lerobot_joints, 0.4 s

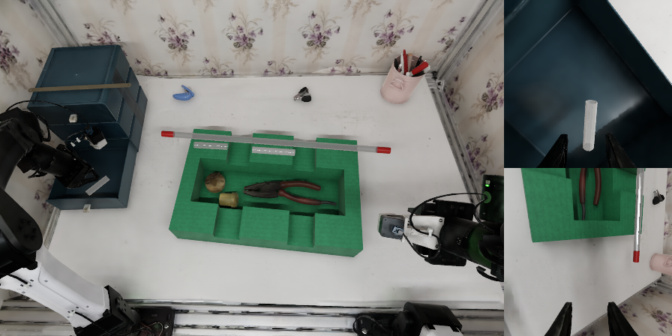R joints -4 46 57 -71 -12 -86, 183 -277 204, 51 20 -84, 86 -12 49, 32. L joints 30 110 82 -56 14 68, 349 458 68, 22 -16 -96, -63 -78 -2, 32. Camera 5 -5 748, 47 5 -88, 2 -100 -4
{"right_j1.pos": -4.4, "right_j2.pos": 46.4, "right_j3.pos": 57.3, "right_j4.pos": -71.3, "right_j5.pos": -12.4, "right_j6.pos": -86.3, "right_grip.pos": 36, "left_j1.pos": 29.5, "left_j2.pos": 110.5, "left_j3.pos": 82.4, "left_j4.pos": -55.9, "left_j5.pos": 14.1, "left_j6.pos": 68.4, "left_grip.pos": 37}

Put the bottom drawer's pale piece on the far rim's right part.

{"right_j1.pos": -4.4, "right_j2.pos": 46.4, "right_j3.pos": 57.3, "right_j4.pos": -71.3, "right_j5.pos": -12.4, "right_j6.pos": -86.3, "right_grip.pos": 36, "left_j1.pos": 29.3, "left_j2.pos": 112.7, "left_j3.pos": 81.1, "left_j4.pos": -55.0, "left_j5.pos": 14.7, "left_j6.pos": 71.6, "left_grip.pos": 37}
